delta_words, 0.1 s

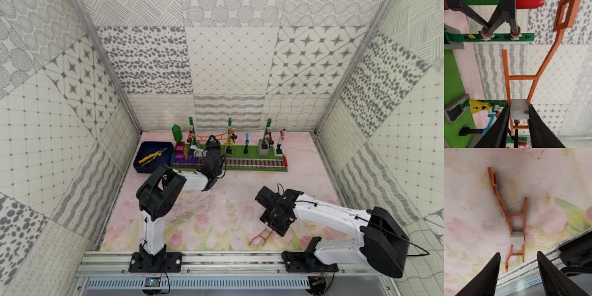R 211 821 257, -2 100 1, 76 2 -65, 59. L -48 665 615, -11 0 99, 0 -100 0, 28. Camera 878, 0 76 64, 100 0 0

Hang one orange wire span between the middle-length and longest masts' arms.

R right 0 open 1 L right 3 down 4 away 1 tipaway 1 cw 1 close 28
